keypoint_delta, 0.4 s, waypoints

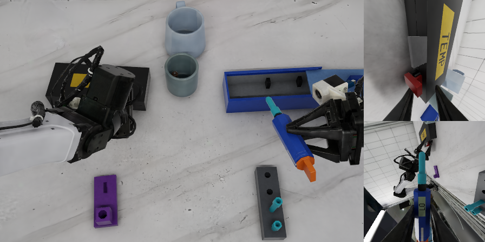R 173 512 250, -97 26 2, 24 93 -27, 28. L -135 661 403, 5 72 70, 5 -70 71, 40. Camera 703, -1 88 47, 100 1 0

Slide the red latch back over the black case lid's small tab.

R499502522505526452503504527 L495495497502492505501500501
